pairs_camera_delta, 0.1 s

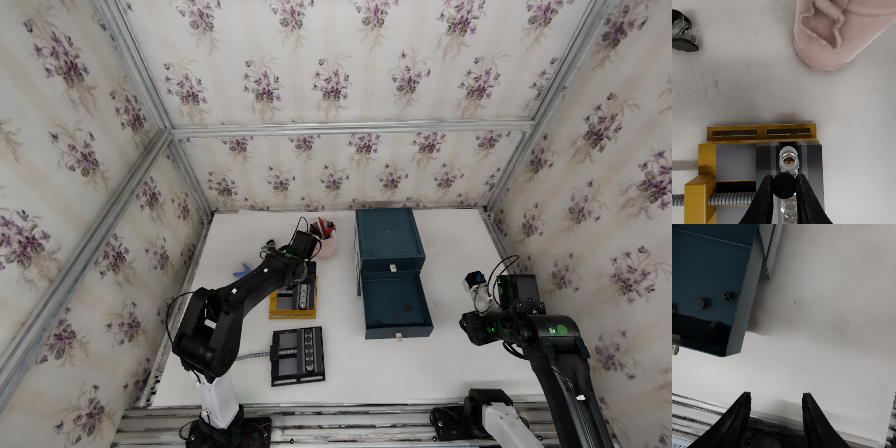R 326 236 727, -10 24 97, 97 -20 15, 39. L -108 159 954, 1 23 97, 100 2 -2, 15. Camera 904, -2 -66 -75

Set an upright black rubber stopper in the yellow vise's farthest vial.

R: position x=+0 y=+0 z=+0 rotation rx=-0.1 ry=+0.0 rz=+0.0 grip=+1 | L: position x=+4 y=-3 z=+1 rotation rx=+0.6 ry=+1.1 rz=-0.5 grip=-15
